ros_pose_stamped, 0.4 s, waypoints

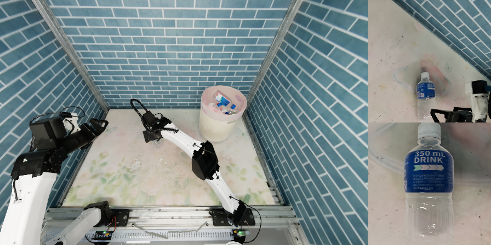R 404 106 118, 41 26 -88, 40 -91 -8, 94. L 298 306 326, 84 -15 -52, 25 -74 62, 94. Camera -55 -60 797, 64 -1 -77, -1 -100 1
right_pose: {position: {x: 0.4043, y: 0.1056, z: 0.1177}, orientation: {x: -0.950, y: -0.188, z: -0.233, w: 0.089}}
right_gripper: {position: 0.0941}
left_pose: {position: {x: 0.2982, y: 0.3064, z: 0.3257}, orientation: {x: 0.827, y: 0.273, z: 0.432, w: 0.235}}
left_gripper: {position: 0.0940}

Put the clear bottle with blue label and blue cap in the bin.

right_pose: {position: {x: 0.4384, y: 0.1326, z: 0.0207}, orientation: {x: -0.950, y: -0.187, z: -0.233, w: 0.089}}
right_gripper: {position: 0.0950}
left_pose: {position: {x: 0.2983, y: 0.3064, z: 0.3257}, orientation: {x: 0.827, y: 0.273, z: 0.431, w: 0.235}}
left_gripper: {position: 0.0942}
